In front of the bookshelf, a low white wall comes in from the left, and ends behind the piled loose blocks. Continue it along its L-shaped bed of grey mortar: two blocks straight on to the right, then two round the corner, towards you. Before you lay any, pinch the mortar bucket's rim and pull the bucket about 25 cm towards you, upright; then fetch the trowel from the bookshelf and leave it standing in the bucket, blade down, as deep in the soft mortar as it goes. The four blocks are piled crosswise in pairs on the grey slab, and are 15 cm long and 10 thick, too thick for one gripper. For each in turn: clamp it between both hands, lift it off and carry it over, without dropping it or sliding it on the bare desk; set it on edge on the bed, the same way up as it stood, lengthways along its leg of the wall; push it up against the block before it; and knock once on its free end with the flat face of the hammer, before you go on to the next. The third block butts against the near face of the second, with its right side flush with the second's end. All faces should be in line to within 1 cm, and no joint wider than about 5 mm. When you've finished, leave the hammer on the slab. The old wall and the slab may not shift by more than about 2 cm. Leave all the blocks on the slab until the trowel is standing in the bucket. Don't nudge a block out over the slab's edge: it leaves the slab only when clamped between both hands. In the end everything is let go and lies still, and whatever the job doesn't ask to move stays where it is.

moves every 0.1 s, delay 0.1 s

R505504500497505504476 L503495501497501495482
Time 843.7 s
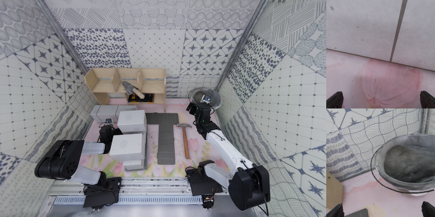C551 R560637375518530594594522475089 L405685362481551584598500522088

R510508500494509508476 L507490502493503489482
R515511501491515512487 L511479505491504483490
R519510501490519515500 L512471506491505479500
R521508499490521517500 L513471503488505476500
R521509497490522518500 L515476499485505475500
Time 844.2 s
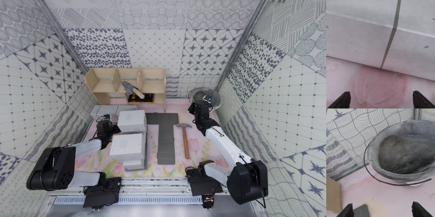C551 R562641376523542588589529463066 L407678365492557581598488518071

R517509497489520519500 L516477500484505474500
R513509499489518521500 L516475502485504474500
R512509499489518521500 L514471504486504474500
R511509499489518522500 L514468506487503473500
R508507497491513516500 L511482501488503480500
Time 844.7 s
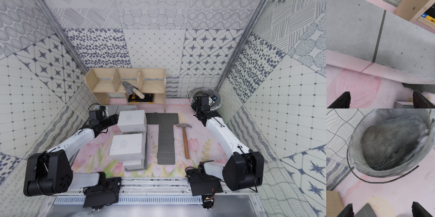C551 R568644378529558576570541441066 L411666370513566574591463517071

R508507496491513515500 L511482501490502481500
R509507496491514515500 L510479503491501481500
R508504498493512512500 L507478506494500484500
R509504499493513513500 L512471510496500484500
R508505498492514514500 L518472509496500484500
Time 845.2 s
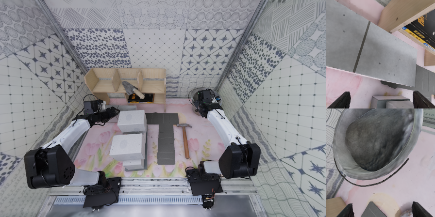C551 R571645379529570565551546427066 L414657374527568568582447520071

R511504500490516516500 L526470511496500482500
R511506499489517517500 L530468511496499480500
R511507497488518518500 L535468509496500479500
R511508495488518519500 L535468510496500479500
R510508495487518519500 L534467510496500479500
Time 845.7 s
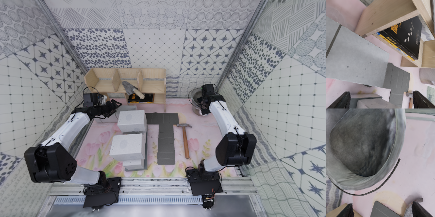C551 R576646381526582552527546415066 L422646379539563567570432523071

R510508495487518519500 L535467510496499479500
R508508495487518519500 L534466511497499479500
R508509493487518519500 L533465512497499479500
R509507495488517517500 L530463514499499480500
R510505497489515515500 L529460516501499480500
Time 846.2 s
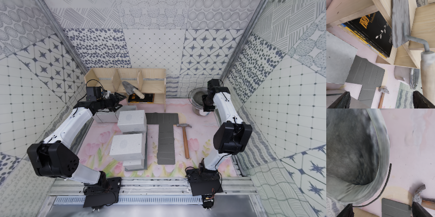C551 R581647384516591537498538408066 L435636383552555566552419527071

R510503500492512511500 L528457515505497480500
R509503499494509508500 L526455514507496481500
R506503497495506505500 L520463511507497485500
R503501496496504503500 L520468506508497486500
R502501497497503501500 L520473503509496487500
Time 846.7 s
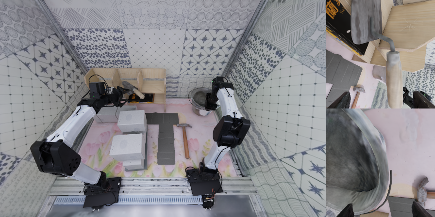C551 R585648386509595531482532407066 L445626387559543569534410527071

R502501497498502501500 L521477499509496488500
R503501497 L516477498509496490500
R503501497 L509476498509497493500
R503501497 L505478497508498496500
R503501497 L504484495506499498500
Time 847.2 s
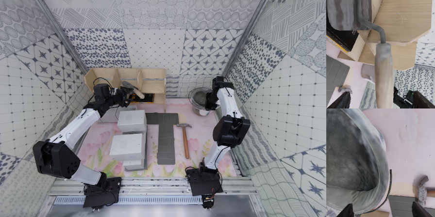C551 R585647386509595531481532407066 L452625387561534571523406525071

R503501497 L505488494504500499500
R503501498 L505490493503500499500
R502501498 L505491493503500499500
L504490493503500499500
L502488495504500499500
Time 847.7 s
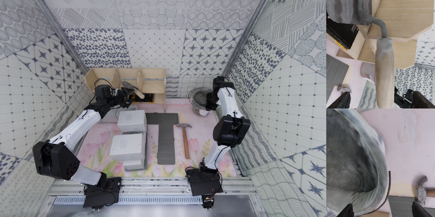C551 R586648385509595530480531407066 L454626386562534571522406526071

L501486496505500499500
L500486496505500499500
L500485496505500499500
L500485497505500499500
L500486497504500499500
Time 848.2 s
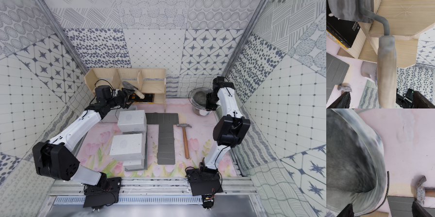C551 R586648385509595529480530407066 L455626385562534571522406525071

L501491498503500500500
L501497500
hold
hold
hold
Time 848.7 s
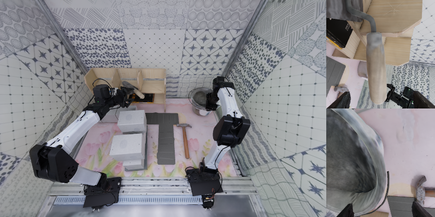C551 R586648385509595529480530407066 L455623385562531572522405522071

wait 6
R503512508502500498500
R505525515503500496500
R505533516502500496500
R505533515502500497500
R503526512502500498500
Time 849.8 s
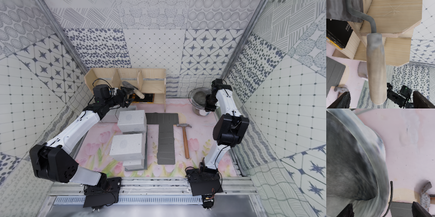C551 R587654387510595530480531407066 L455623385562531572522405522071

R500521508501499499500
R499515504
R498513500499499501500 L500502500
R498510498498499501460 L500502500
R498507498498499501460
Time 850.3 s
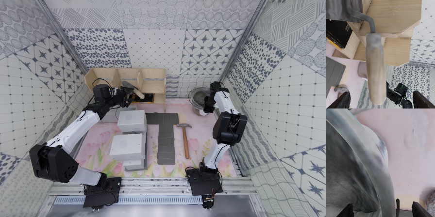C551 R588660390511595531480532407057 L455622385562531572522405522071

R498507498499499501460
R498505498499499501473
R498503501501499500482
R498503501501498500482
R498503501501498500482
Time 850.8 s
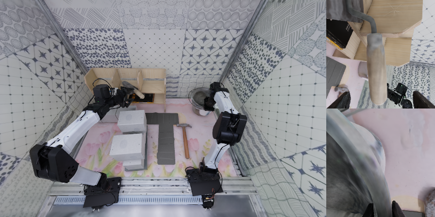C551 R588661389510595529479530407019 L455623385562531572522405522071

R498503501
R503489503505499497490
R508474505508500495490
R510467506511501493490
R514460495508502491490
R519453484506503489490
R519458473502502489490
R520462463499502489490
R518464463501500490490
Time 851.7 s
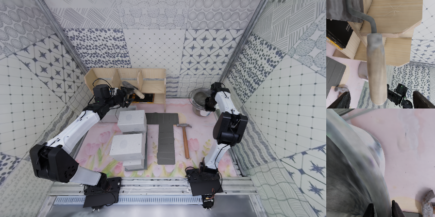C551 R589660386511596526479528406018 L455623385562531572522405522071

R514466467505498493490
R512468470508496494490
R511469471510495495490
R510470469510494496490
R509471467510493496490
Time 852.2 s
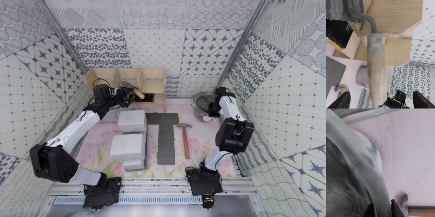C551 R592661371512597520482522404017 L455623385562531572522405522071

R507472466510493497490
R505474465510493497490
R503476465509493498490
R501478465508494499490
R501480465508494499490
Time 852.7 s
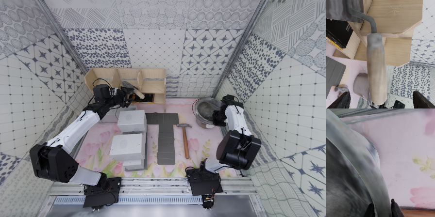C551 R594661354509598519489520403017 L455623385562531572522405522071

R501482464508495499490
R500483463508496499490
R500484463508497499490
R499485466507498499490 L505504512501499500500
R498485468507498499490 L509507523502498500500
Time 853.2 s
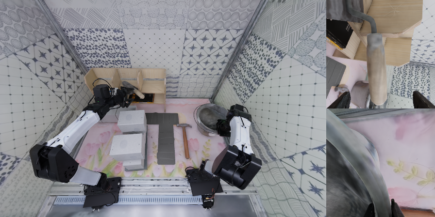C551 R595661336508598519492520402017 L455623385562531572522405522071

R497486473507498499490 L516509533502498500500
R496487476508497499490 L519506537503497499500
R495487478508497499490 L518499530504498499500
R495487480508497499490 L516494523504499498500
R496487484508498499490 L508491514504499498500
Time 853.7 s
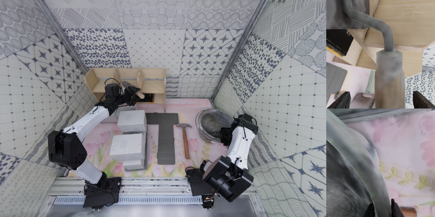C551 R595661323507598519491519402017 L462631395562534571524406524071

R497488487508499498490 L503489509504498498500
R500487497510499497490 L500489506503498498500
R503486506512499496490 L500490505503498498500
R505486516514497496490 L500490504503499498500
R507485523515497495490 L500491504503499498500
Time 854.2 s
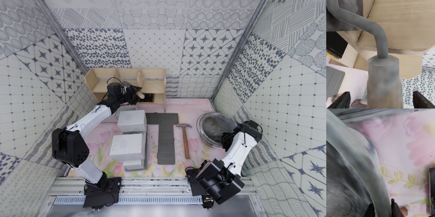C551 R595661316507598519490519402017 L464630397562533571524406523071

R508485526517497495490 L500492503
R508484528517498495490 L500495503
R509484531518497495490 L500497502
R510484534519497495490
R510484536520496495490
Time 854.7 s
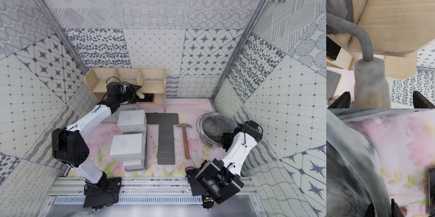C551 R595661316507598519491519402017 L464628398562530573522405521071

R511484539522496495490
R511484540522496495490
R511484540521496495490
R511485539521496496490
R511485539521496496490
R511485539521496496490
R511485539521496496490
R511485539521496496490
R511485539521496496490
R511485539521496495490
R511485539521496495490
R511485539521496496490
R507489526514497497490 L500503498499500500460
R503494512507499499490 L500505497499500500460
R501497507504499499490 L500503495500500500460
R500500501500500500490 L500502494500500500468
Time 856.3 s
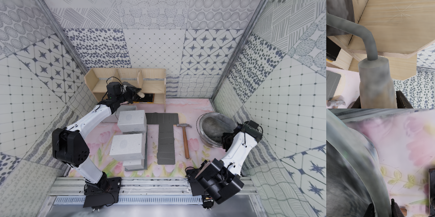C551 R595661316507598519491519402017 L464628398562530573522405521031

R500500501501500500540 L501499493502500500472
R500500502501500500540 L501495493503500500472
R499500502501499500540 L501497492502500500472
R497499500500499501511 L501498490
R496499499500499501506 L499482489506501500490
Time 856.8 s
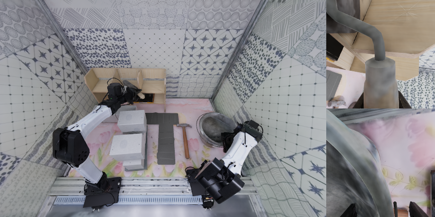C551 R596661317507598519491520402062 L464630398561530573522405521029

R496499499 L498467487510501500490
R496499499 L498464487511501500490
R496494497 L497452485514501500490
R495489496 L496443483517502500490
R495475495 L496447481516501500490
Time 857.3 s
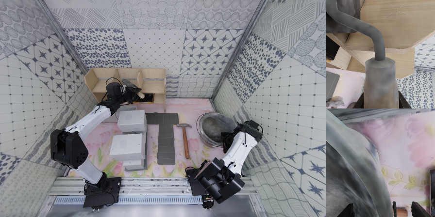C551 R595661316507598519491519402065 L464626397561528574521404518029

R495461495502500500500 L496451478514501500490
R495465495 L497459481511501500490
R495469497503497494515 L497466478509501501490
R495473500504495488515 L497472475507500501490
R493477506506491482508 L497474470505500501490
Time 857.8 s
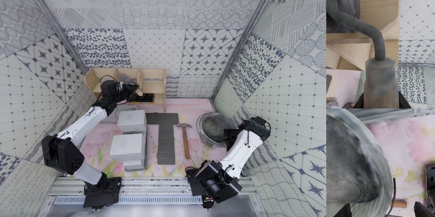C551 R594650316510597522493523403075 L463616393562521576520403511029

R491481512507488480500 L496473467504500501490
R491486514507489480500 L495464465505500501490
R493489515507490481500 L494458465506500501490
R494488516508491480500 L495455462505500501490
R494487517509491479500 L495452460505500501490
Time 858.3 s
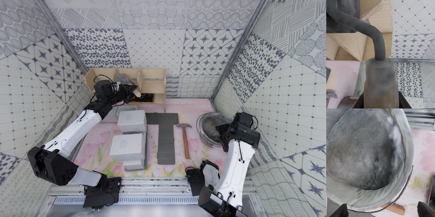C551 R586643320524590536522531408079 L463609383562522575521403511029

R494486518510491479500 L496449459506500500490
R495484518510492480500 L495448458506500500490
R496484518511493481500 L499451457507503500490
R496484518511494482500 L503454457508506500490
R494484519511492482500 L509467454509512502490
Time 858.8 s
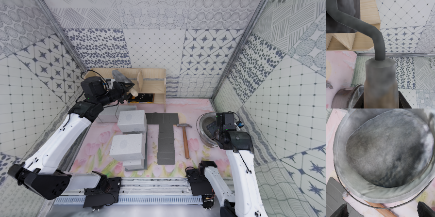C551 R578640325532580551551531420079 L463595371563520575521403509029

R492484521511491481500 L513477450510516504490
R490485523511490481500 L515483447511519506490
R488486525510489480500 L516487445512521506490
R487485525510489480500 L516490445512521507490
R486483524511487480500 L516493446512521507490
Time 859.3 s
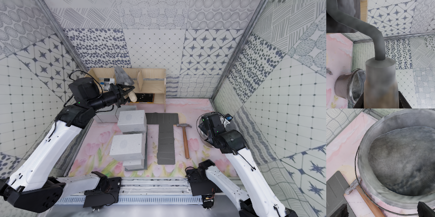C551 R570637331534568565574524436079 L468588356575518564525403498029

R487480520513487481500 L516491446513522506490
R489477517515487482500 L515489445513522505490
R489475513516487482500 L519492450510524504490
R488475510516486482500 L523496454508526503490
R485476508516485482500 L526503460503528502490
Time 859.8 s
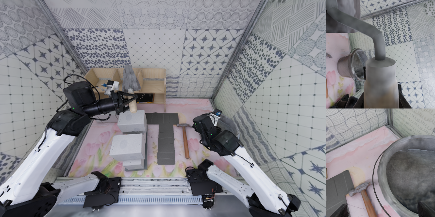C551 R562633336530554579590512458079 L476587341587518545528405483029

R484476507515485483500 L526507466500528501490
R484476506515486484500 L526515471495527501490
R484476506515486485500 L524521473492526502490
R483477505515485485500 L523524475490525502490
R481477504515485485500 L522525476490525502490
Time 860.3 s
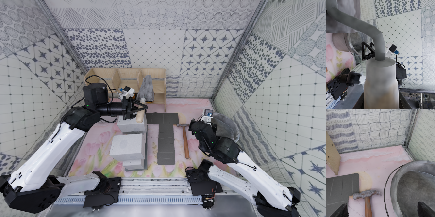C551 R555629337517537591598497483079 L488596332596525515527405486029

R477477504514482486500 L519523484492522502490
R474479503513481488500 L515520492494520501490
R475479502514481489500 L510512503497513500490
R472479501514479489500 L506505510499508499490
R473478500515479488500 L501496505501505498490
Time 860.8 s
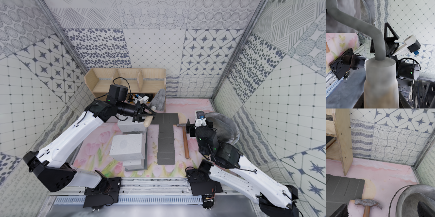C551 R547625337500524597597478505079 L497610332594532492532405496029

R474476500515479488500 L498490499503504497490
R474476499516479488500 L496487494503504496490
R473476499516478488500 L496487493503504496490
R473477498516478488500 L496488494503504496490
R473476497517478488500 L496489494503504496490
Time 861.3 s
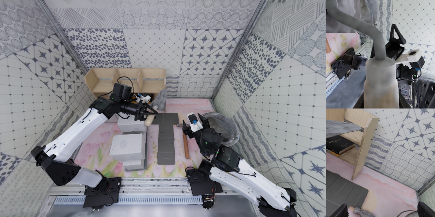C551 R540622336479513597587458525079 L498611333594533490533406497029

R470476496517477488500 L497491495503503496490
R470476495516477487500 L498493496502502497490
R470474495516477487500 L498495497
R469472496516477487500 L498496498
R471471495517477488500 L499497498
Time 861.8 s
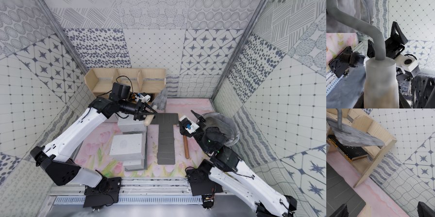C551 R532619336457507590568437538079 L497609333595530488530405495029

R473468494518476489500 L499497498
R475467492519476489500 L499498499
R474467491519475489500
R473472490517475487500 L500502500
R474478490516475486500 L501504501
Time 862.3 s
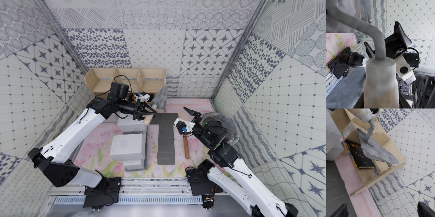C551 R525615337438507578544421542079 L497607332595529488528404493029

R475479490516475486500 L501503501
R477481491515476485500
R477482491515476485500
R478482491515476485500
R479484491514476485500
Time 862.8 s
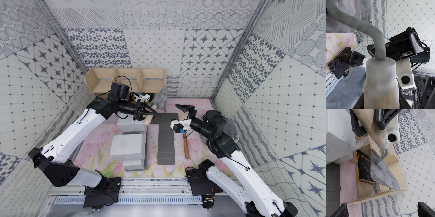C551 R518611337421512560515409538079 L497608332595529488529404493029

R480485491514477485500
R481487491513477485500
R482491492513478485500
R483493492512478484500
R483495492512479484500
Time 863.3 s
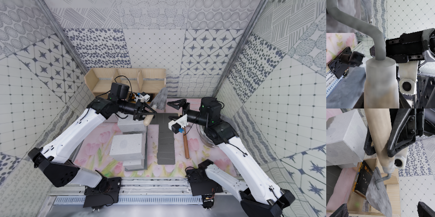C551 R511606338412523540487404526079 L497608332595529488529404493029

R486493494510483487500
R489493495508487491500
R492491494506490495500
R492491495504492497500
R492491497503493498500
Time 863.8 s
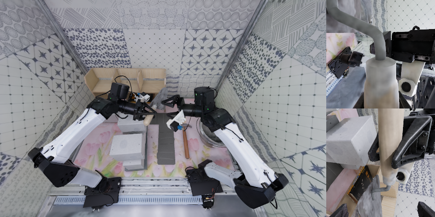C551 R507605340411534529469406514079 L497608332595529488529404493029

R492490498503494499500
R492489499503494499500
R494490498503495500500
R495492497502496501500
R497494495501497501500
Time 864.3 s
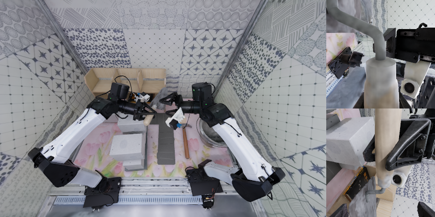C551 R505603341411536526465407510079 L497608332595529489529404493029

R497494495500497501500
R497494495500497502500
R497493496501497502500
R497495497
R498495498
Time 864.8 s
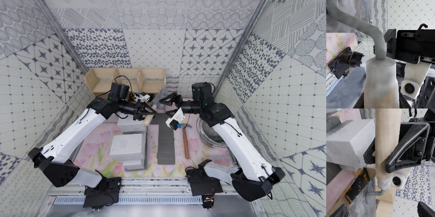C551 R505603340410536525465407509079 L497608332595530489529405493029

R498496500
R499498501
hold
hold
hold
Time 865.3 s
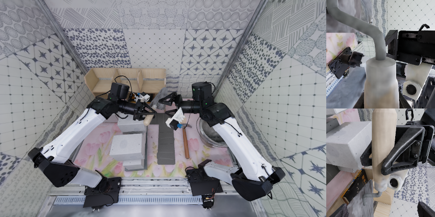C551 R504602340410535524465406508079 L497608332595530489529405493029

hold
hold
hold
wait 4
R490505508501504500500
R481509516502506500500
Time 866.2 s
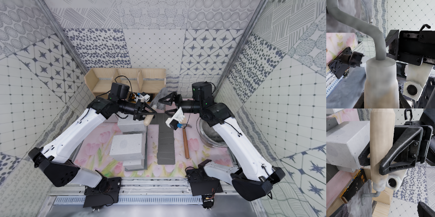C551 R504601340409535524466406507079 L497608332595530489529405494029

R482510517501507500500
R482510520500508500500
R484506517501508500500
R483504513501506501500
R485506510500505500500
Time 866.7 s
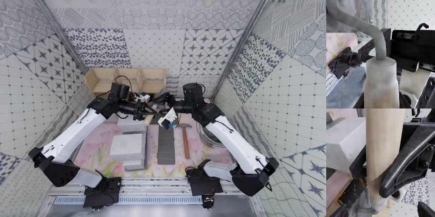C551 R496604343410535526466406506079 L497608332595530489529405494029

R489506507499503500500
R491506504
R493506503498502500500
R494506502
R496505501497501499500
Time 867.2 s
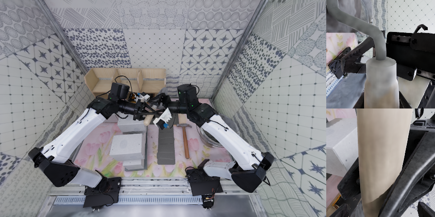C551 R491606343410534526466406506079 L497608332595530489529405494029

R497505499497500499500
R498503499497500499460
R499501497497499500460
R500500497498500500460
R500500497498500500460
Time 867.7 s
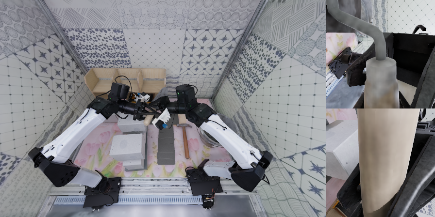C551 R490607343410535525465406506036 L497608332595530489529405493029

R500499498498500500468
R500498498499500501474
R500498498499500501474
R500498498499500501474
R500498498
R500498498
R500498498
R500498498
R500498498
R500498499
R500498499
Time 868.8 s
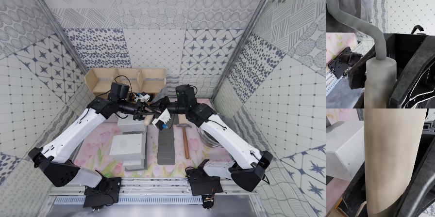C551 R490607343410536525465407508027 L497608332595529489529404494029

R500498499
R500498499
R500498499
R500498499
R500498499
R500498499
hold
R500498499
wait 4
L499487495504502497514
L498473490508504493506
L497470489509504492513
R500500502503499499490 L496469488506504492505
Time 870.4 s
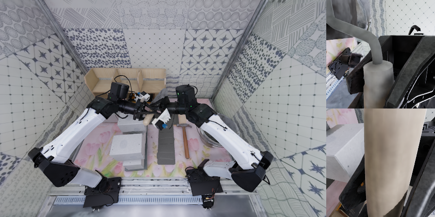C551 R490606342409535524467406511027 L497607332595528488527404489038

R500502503503499498490 L496474488503503494515
R500504504503499497490 L497479489501503495511
R500504505503500497490 L497482490499502496505
R500504505502500497490 L497484490498502497500
R500504505 L497485491498501497500
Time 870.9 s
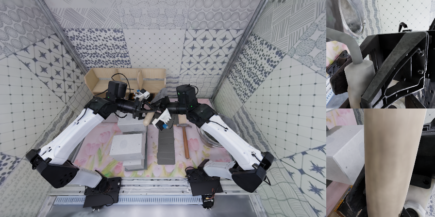C551 R490606341409534523467406509027 L498603332596525488523404483052

R500505504 L497485491498501498500
R501505503 L497486491498501498512
R501506503 L497487492498501498512
R501507503 L497490493499501498507
R501506503 L498494494
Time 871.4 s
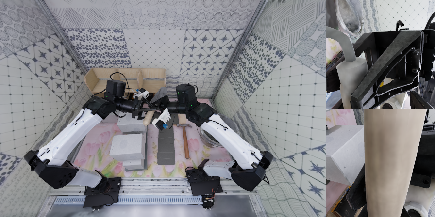C551 R489605341409534522467406507027 L497601331596524488522404485064

R501506502 L499495494
R501507503 L499495495
R502507503499502498490 L499496496500502499512
R502507503499502498490 L499496496501502499512
R502506503 L499497497500501499507
